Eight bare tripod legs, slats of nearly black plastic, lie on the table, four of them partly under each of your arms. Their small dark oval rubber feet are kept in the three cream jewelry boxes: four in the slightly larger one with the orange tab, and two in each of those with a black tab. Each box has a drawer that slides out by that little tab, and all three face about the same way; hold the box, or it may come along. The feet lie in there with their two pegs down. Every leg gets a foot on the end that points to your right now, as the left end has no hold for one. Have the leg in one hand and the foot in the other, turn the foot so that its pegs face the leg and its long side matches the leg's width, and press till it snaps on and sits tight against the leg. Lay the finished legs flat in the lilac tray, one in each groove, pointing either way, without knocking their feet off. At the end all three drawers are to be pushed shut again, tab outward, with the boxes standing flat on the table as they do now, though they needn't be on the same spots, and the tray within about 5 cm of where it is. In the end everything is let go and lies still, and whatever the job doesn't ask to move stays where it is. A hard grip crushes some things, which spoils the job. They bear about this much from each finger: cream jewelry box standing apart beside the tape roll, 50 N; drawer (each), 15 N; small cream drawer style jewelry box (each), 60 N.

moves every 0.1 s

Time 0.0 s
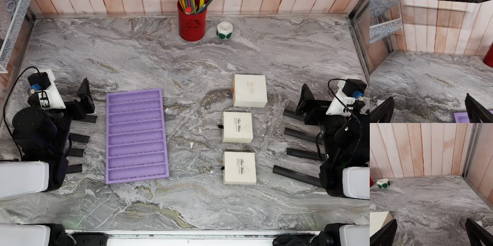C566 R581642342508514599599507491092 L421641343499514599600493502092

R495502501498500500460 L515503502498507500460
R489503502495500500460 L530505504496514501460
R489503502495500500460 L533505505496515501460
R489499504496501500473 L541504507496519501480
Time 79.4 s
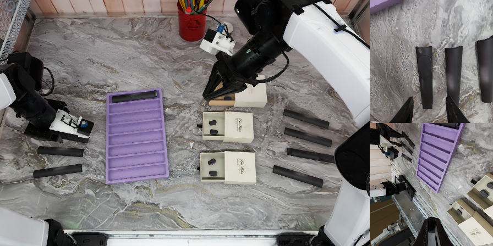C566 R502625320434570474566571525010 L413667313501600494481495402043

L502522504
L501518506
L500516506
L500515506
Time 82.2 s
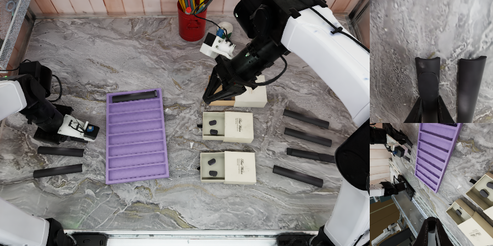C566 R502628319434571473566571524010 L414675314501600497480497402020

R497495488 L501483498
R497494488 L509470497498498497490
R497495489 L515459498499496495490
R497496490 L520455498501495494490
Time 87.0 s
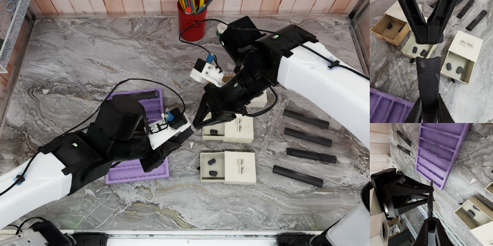C566 R496632306434571474566571524010 L493647301569567527540496408020

hold
hold
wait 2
R499500499
R498500499
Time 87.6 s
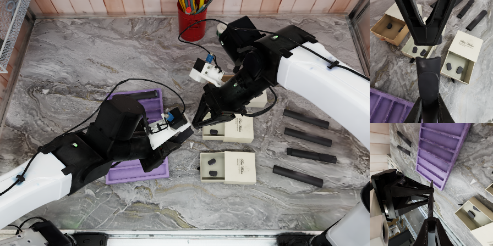C566 R496632306434571474566571525010 L493647301569567527540496408020

R498501499
R498501499
R498502499
R498502499
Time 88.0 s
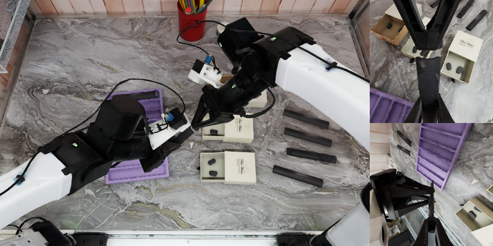C566 R495633306434571474566571525010 L493647301569567527540496408020

R498503500
R497503500
R498502500
R498502499
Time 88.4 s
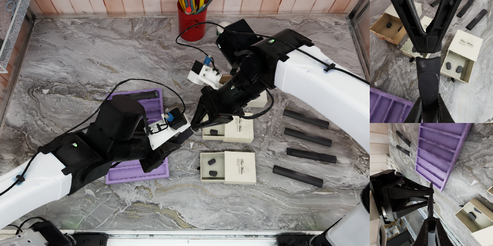C566 R495634306434571474566571525010 L493647301569567527540495408020

hold
hold
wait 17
R499501500
R498503499
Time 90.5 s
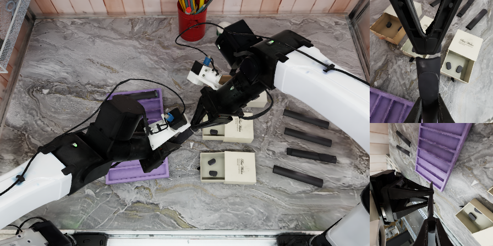C566 R495634306434571474566571525010 L493647301569567527540495408020

R496505498
R495507498
R495507498
R494508498
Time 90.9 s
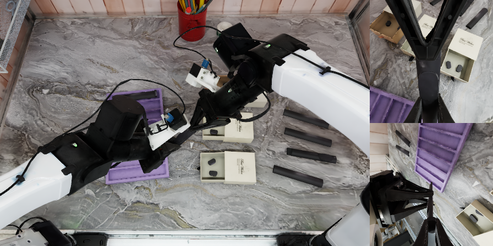C566 R494636305434571474566571524010 L493648300568568526540495409020

R495506498 L502498502
R496505499 L503497502
R499501500 L504495503502501498490
R500498501 L504495503502501498490
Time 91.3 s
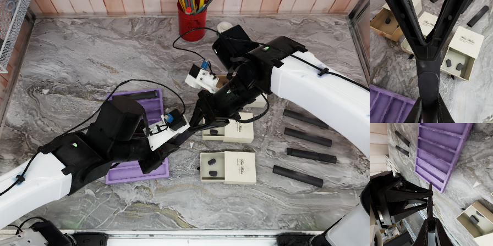C566 R493636305434571475566571524010 L492648300567569526541495409020

R502496502 L504495503502501498490
R503494503 L504495503502501498490
R503494503 L504496503502501498490
R503495502 L503497502
R502498501 L502498500
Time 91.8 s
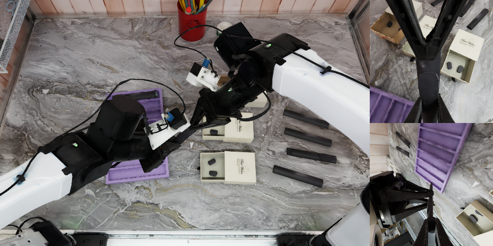C566 R494635306434571475566571524010 L493647301568568527540496409020

R501498500
R501498501
R501498501
R500498501
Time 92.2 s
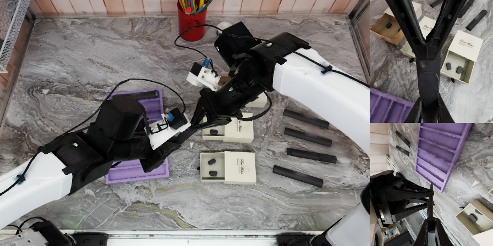C566 R494635305434571474566571524010 L493647301569567527540495408020

hold
hold
hold
L498501500
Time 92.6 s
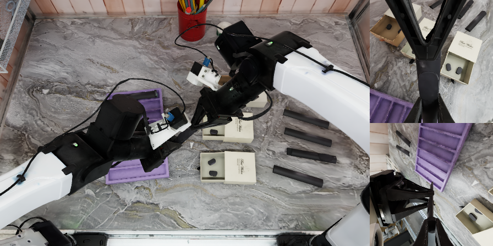C566 R495634305434571474566571525010 L494647301570567527540496408020

L498501499
L498502499
L499502499
L498502499
L498502499
L498502500
L499502499
L499501499
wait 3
R500500501500500500522
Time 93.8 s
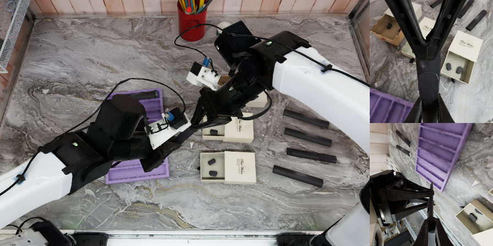C566 R494635305434571474566571524012 L493647301569567527540496408020

R500500501500500500522
R500500500500500500518
R502498501 L497506497
R502497501 L496508496
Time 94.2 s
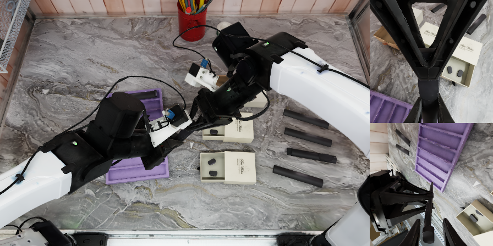C566 R494635305434571473566571525031 L494645302570565528540497408020

R502498501 L496508495
R503497501 L496508495
R503497501 L496508495
R506492503 L495509495
R510488504 L495509495
R517479508 L495509496
R524475509 L495507497
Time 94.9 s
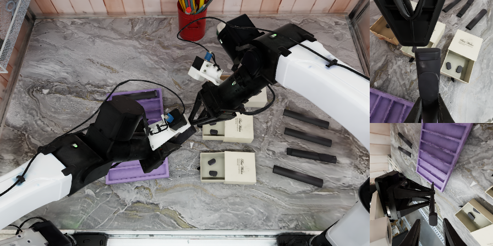C566 R496631308433570475566571526031 L493648300569567527540496408020

R524484510503495499500 L492507504499501503490
R523498509507490497500 L488507511498503506490
R520515509510485496500 L484508518496504509490
R519525512513483494500 L485508521495506512490
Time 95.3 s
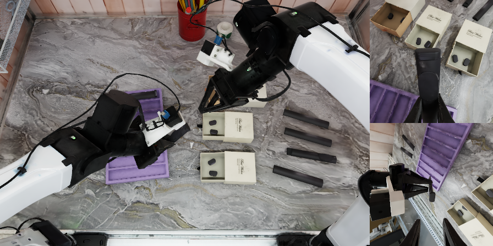C566 R502627312434572477562569537031 L488650304564572525539496408020

R520528516515482491500 L485508521494508513490
R521527519517482490500 L484510518493508513490
R521526520518482487500 L482512516493508514490
R522527519517483485500 L481513514492508514490
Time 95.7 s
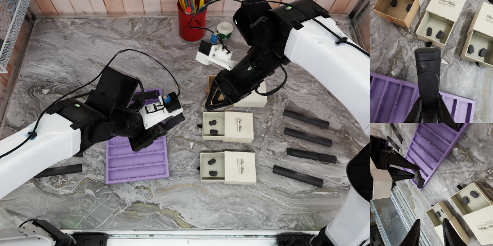C566 R506633317443579480558557558031 L484652312556581518535497406020

R523527520517483483500 L481513514492509515490
R524528520517484483500 L479513516493508515490
R524528521516484482500 L478514516493507516490
R524529522516484481500 L476515516493507517490
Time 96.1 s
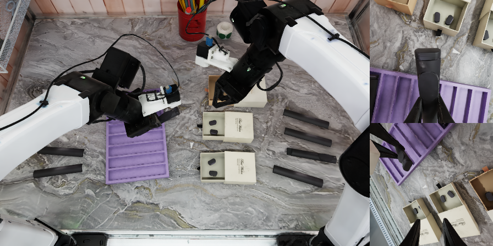C566 R511639321454588485555541573031 L480655317548587512529497404020

R524529524514483480500 L475515517493507517490
R524529525513483479500 L474515517493506518490
R524528525512482478500 L473516515493506518490
R525527524511482477500 L473516514493506518490
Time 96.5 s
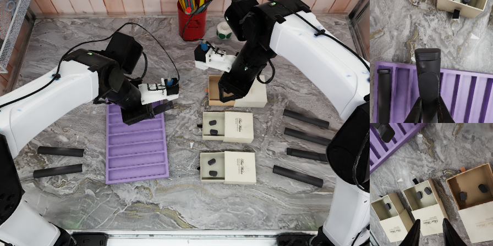C566 R517648329473596493546519586031 L474658325533594506523498403020

R524526522510482477500 L473515514493506518490
R523525520510482477500 L473515515493506519490
R523524518506482478500 L474514514493505518490
R521523517503483480500 L475514511493505516490
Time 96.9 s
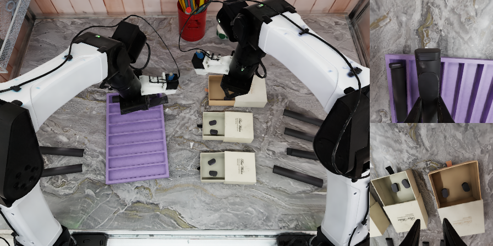C566 R523655335490600499533504594031 L469661333520598503517499401020

R519520516501485483500 L476513507493504514490
R518517508499489486500 L480511502494502511490
R518514503497491487500 L483510502494502510490
R517512503497492488500 L485509501495502509490
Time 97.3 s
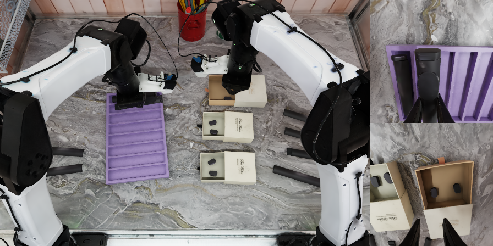C566 R526659339499600501523499597031 L465662335512599501514499401020

R515512503497492489500 L486509503495501509490
R515513501496493489500 L485510502495501508490
R515513500496493489500 L485510503495501508490
R515513501496493489500 L486510503495501508490
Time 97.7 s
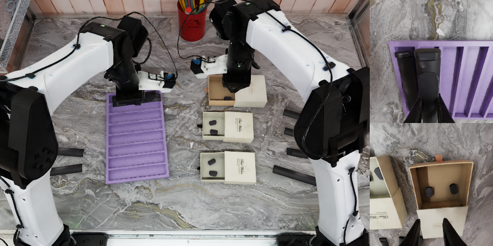C566 R528660341504600501516499599031 L463663337507600500512499401020

R515512500496494489500 L487509502495500507490
R513511498497496491500 L489508499495500506490
R512509496497498492500 L490508497495499505490
R511508495497499493500 L491507496495499504490
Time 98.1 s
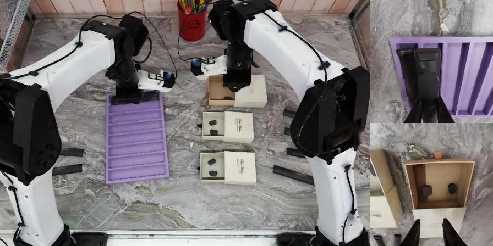C566 R529661342507600501512498599031 L462664338504600500511499401020

R511508495497500494500 L492507497495499504490
R511508494497500494500 L493507497495499503490
R509508494496500495500 L493507497496499503490
R507507494496500496500 L494507496496499503490
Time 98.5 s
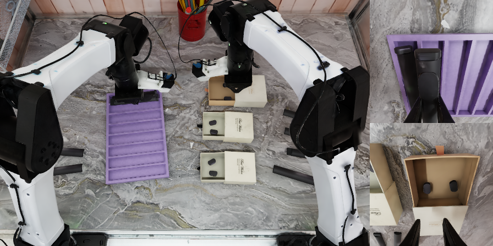C566 R531662342510599500511499599031 L461665338502600498512497401020

R505506496497500497500 L495504497497500502490
R503502498 L498502498
hold
hold
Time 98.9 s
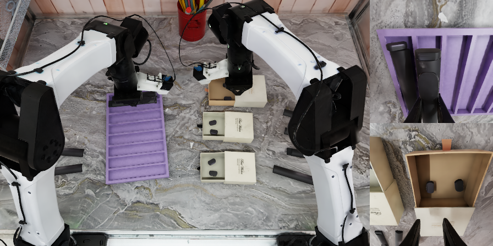C566 R532663341513599497511501599031 L460666337501600495512495401020

hold
hold
R490506500499500501490 L501503501
R482513500498499501490 L501506501501499499490
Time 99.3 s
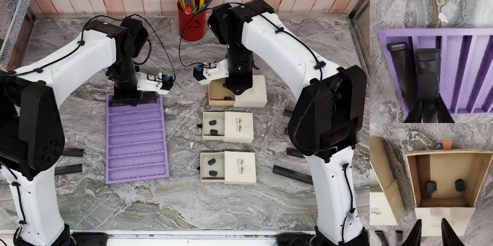C566 R532664341513599497511501599027 L460666337501600495512495401020

R481513500498499501494 L501507501
R482516500 L501509501
R484513498 L500511500
R486510500 L500512499
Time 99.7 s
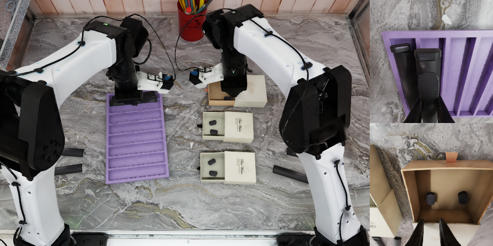C566 R530668341514599495510503599022 L460666338501600497512497401020

R487514500 L500512498
R489517499 L499513498
R491519499 L500512498
R492515500 L500511498
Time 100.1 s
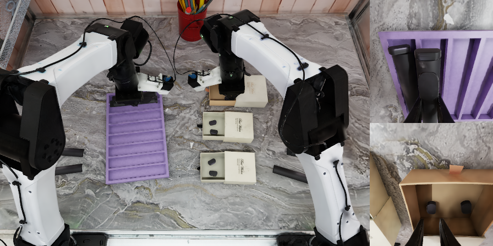C566 R529672340514599495510504599022 L460668339501600497512497401020

R493513501 L500511497
R494512501 L500511497
R495513501 L500511497
R495509502 L500510497
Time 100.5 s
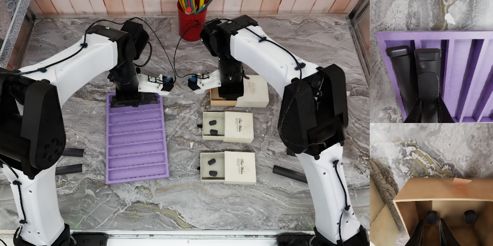C566 R529675340514599495510504599022 L460669339501600497512497401020

R494506502 L500509497
R494504502 L500508497
R494503501 L500508497
R494503501 L500508497
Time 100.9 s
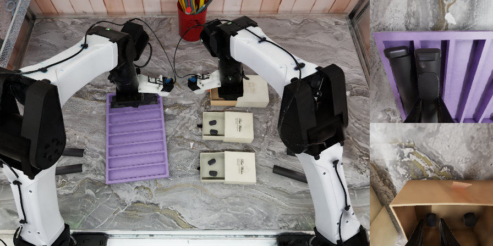C566 R529675340514599495510503599022 L460670338501600497512497401020

R494503501 L500507497
R495503500 L500504499
R496502500
R497502499
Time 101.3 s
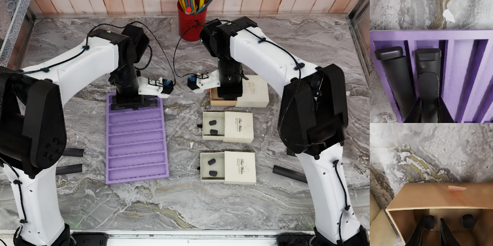C566 R528676341513599496510503599022 L460671338501600496512496401020

R498501499
R498501499
hold
hold
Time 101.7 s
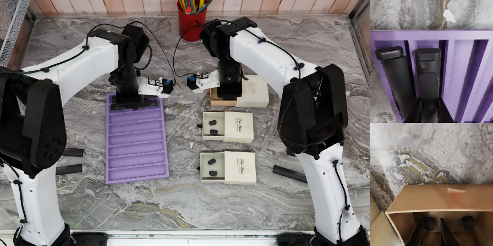C566 R528676341512599496511503599022 L460671338501600496512496401020

R499500499499499500478 L501500500500500500514
R500500499500499500478 L501500500500500500508
R500500500500499500490 L501500500500500500506
R500499500500499500490 L500500501
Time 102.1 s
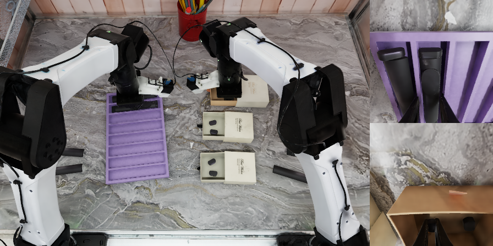C566 R527676341512599496511503599010 L460671338502600497513496401028

R500499500500499500490
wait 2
L499498499
L499497499
R500498500 L499486499
R500496500 L499475499
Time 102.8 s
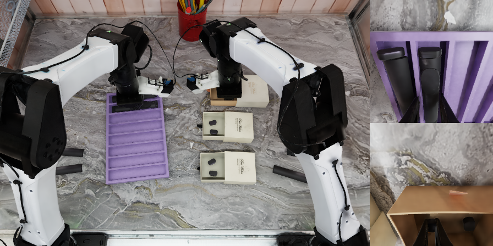C566 R527676341512599496510503599010 L460671338502600496513496401028

R498481500 L498467498
R496467501 L497464498
R494454502503500501490 L490471492
R494450501506501502490 L485475488502502500500
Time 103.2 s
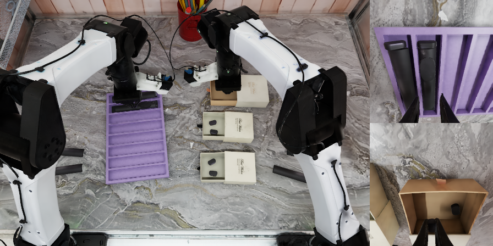C566 R525669343511599498510501600010 L460666337501600493513493401028

R499461496504501502490 L485477490503503499500
R498459493505507505490 L483481487503504499500
R495452494508512509490 L482485488504505499500
R492452491508519512490 L479489485503505499500
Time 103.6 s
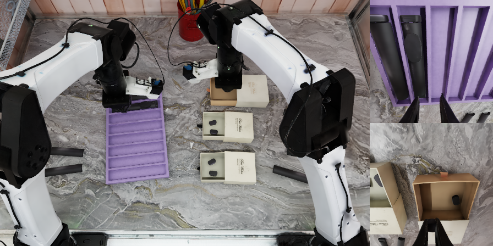C566 R524663341509600499512500599010 L454664332500600492513492401028

R490457487507523514490 L479488487505506499500
R487466487503525515490 L480487490506506499500
R486471487500526516490 L480488490506507499500
R485472489497526518490 L480488490506507499500
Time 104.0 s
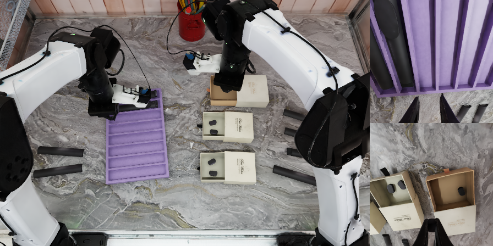C566 R520654336497600499534502594010 L445664326500600491510491401028

R486472488494525518490 L479490490506506499500
R487469488493525519490 L479490489506506499500
R488468486492525519490 L479490489506507499500
R491467485491525519490 L479490489506507499500
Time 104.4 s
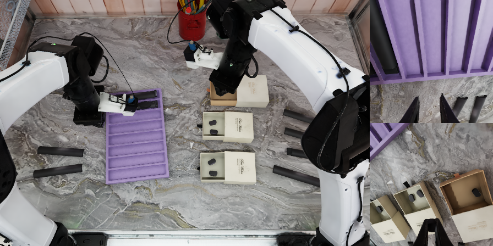C566 R514649332481598492551516584010 L438664320501600491507491401028

R491466485490524519490 L480491489505507499500
R489467486489523519490 L480491489505507499500
R488468487489522520490 L480492489505507500500
R488469486488522520490 L479492488505507500500
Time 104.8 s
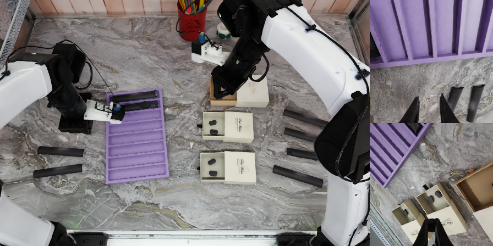C566 R511644327465593485563535569010 L431664315501600492504492400028

R488467487488522521490 L479492488505507500500
R487466490489522521490 L478492487505507500500
R487466492490522521490 L479493487505508500500
R487466492488521517490 L479494487505508500500
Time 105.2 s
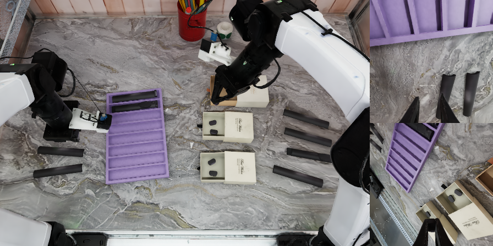C566 R508639323450585481568552552010 L424664311502600492501492400028

R487466493486521512490 L479494487504508500500
R490471497490515509490 L486494493504507500500
R492473497490514506490 L488494493504506500500
R493473496490513505490 L489494493504506500500
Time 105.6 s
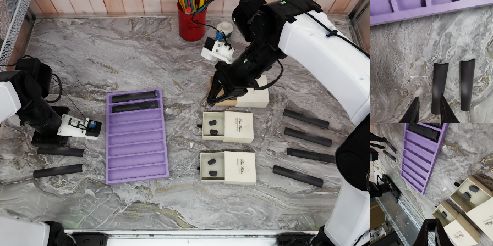C566 R505634321441578477571563532010 L418665307502600493497493400028

R494473496489513504490 L487494492504505500500
R496476498493511504490 L491493496504505501500
R497478498494509503490 L494494497504505501500
R497480499494508503490 L495494497504505501500
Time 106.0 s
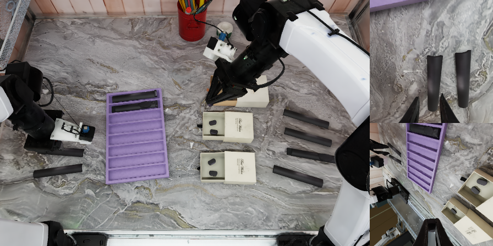C566 R504632320439575475573565519010 L415665304502600493495493400028

R497479498494508503490 L493494495503504501500
R496479499495508503490 L492494496503504501500
R496481499494508503490 L492494496503504501500
R496481499495508503490 L492495495503504501500
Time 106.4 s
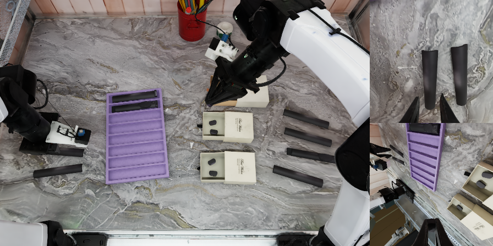C566 R504630320438574474574566511010 L413665303502600493494493400028

R497482500497506503490 L494494497503503501500
R497484501499504503490 L497494499504503501500
R498484501500503503490 L499494500504503501500
R498484502501503504490 L499494500503503501500
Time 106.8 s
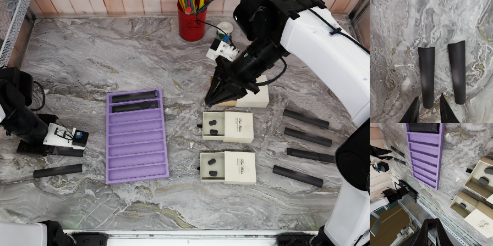C566 R503630319437573473575566505010 L412665302502600493493494400028

R498485502502502504490 L499493501503502501500
R498487502502502503490 L499494501503502501500
R499488502503501503490 L499494501503501501500
R500490502503501502490 L500496500
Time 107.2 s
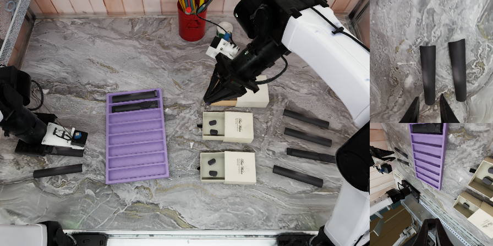C566 R503627319435571473573568504010 L412663303501600496492496400028

R501493501
R500497501
hold
R500503501
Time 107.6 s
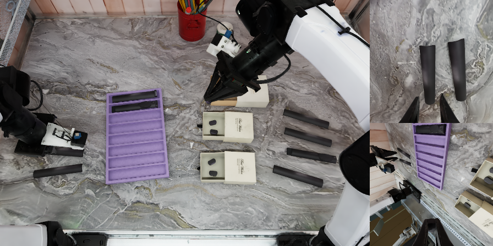C566 R503625319434571475573569505010 L412663302501600497492497400028

R500503501
R500503501 L499509500499500500516
R500502500 L499518500499500500516
R500503500 L498524500499500500509
